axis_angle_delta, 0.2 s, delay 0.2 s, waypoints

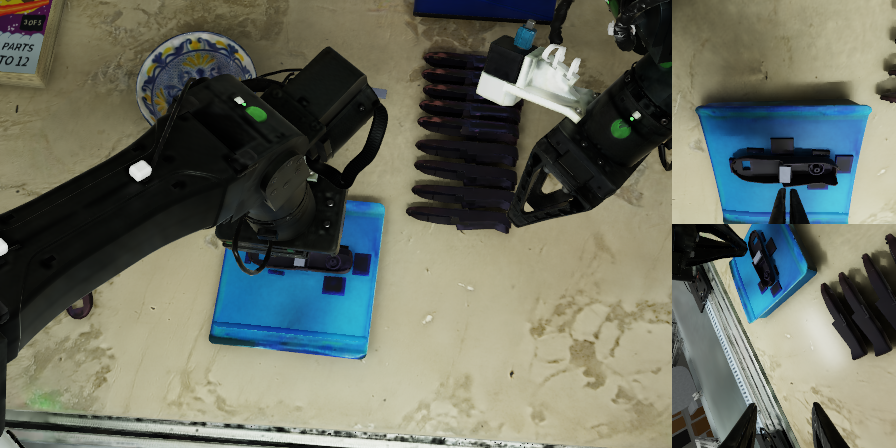R 255 -130 138, -34 56 -76, 59 -50 -63, 39. L 244 72 74, 2 -7 -100, -15 -99 7, 0. Camera 3 2 860, 31 4 -95, 1 -100 -4

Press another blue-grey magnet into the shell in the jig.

right position: 0.0 0.0 -0.1; rotation: -0.73 0.67 0.16 0.5; gripper: 3.8
left position: -0.2 0.1 -2.1; rotation: 0.68 0.74 0.00 0.8
